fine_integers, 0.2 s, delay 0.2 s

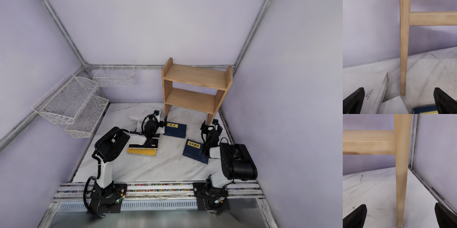R 394 -370 134, 94 -31 -11, -32 -95 1, 92. L 478 11 127, 95 -30 -11, -31 -95 -1, 92. Camera -56 -61 795, 63 -1 -77, -1 -100 1
39420,-37027,13404,21568,-3361,19370,9200,47781,1135,12706,21735,-3533,19496,9200

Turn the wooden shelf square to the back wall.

39332,-37148,14284,21249,-3394,19609,9200,51269,-1305,13154,21284,-3572,19843,9200
